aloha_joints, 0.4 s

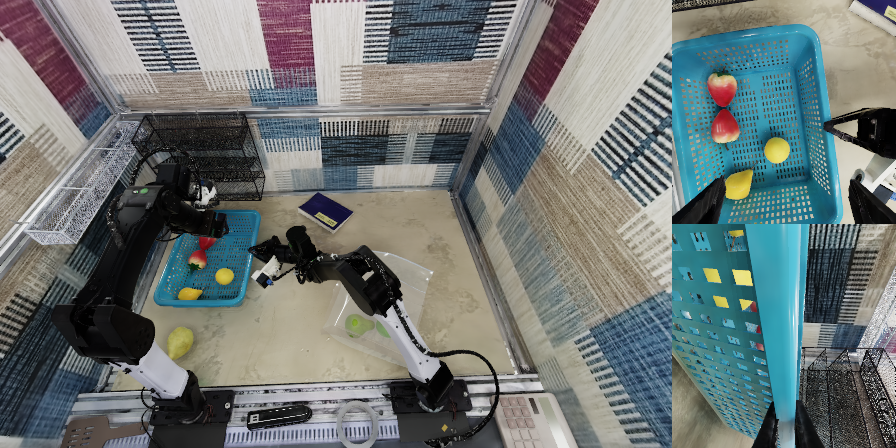R joints 42 138 88 40 -34 -96, 408 184 104, 23 96 -15, 4 14 99, 12. L joints -4 97 105 -73 3 6, 391 267 249, 39 -8 -92, -19 -98 1, 87. Camera -110 -75 883, 62 -1 -79, -4 -100 -2
[-0.067, 1.701, 1.837, -1.276, 0.056, 0.103, 0.95, 0.739, 2.407, 1.532, 0.702, -0.600, -1.680, 0.13]

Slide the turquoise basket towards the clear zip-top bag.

[-0.134, 1.635, 1.770, -1.261, 0.019, 0.035, 0.96, 0.649, 2.382, 1.505, 0.672, -0.783, -1.718, 0.05]
